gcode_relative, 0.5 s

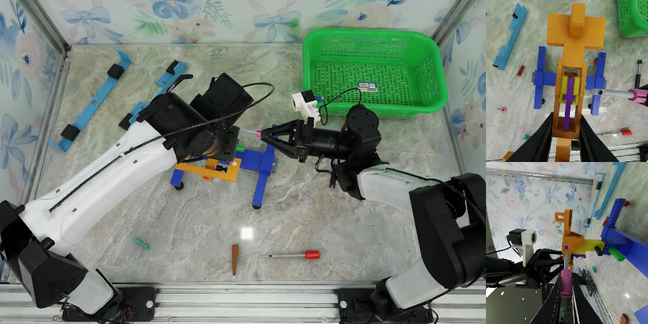R 329 -44 209, 16 99 -2, 7 -3 -100, 14. L 311 63 213, 39 -7 -92, -18 -98 -1, 33. Camera -2 0 844, 39 1 -92, 0 -100 -1

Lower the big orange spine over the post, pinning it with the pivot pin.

T1 G91 G1 X0.3 Y-0.4 Z-0.2 A0.0 B0.0 C0.0 S0.0
T2 G91 G1 X0.0 Y0.0 Z0.0 A0.0 B0.0 C0.0 S0.0
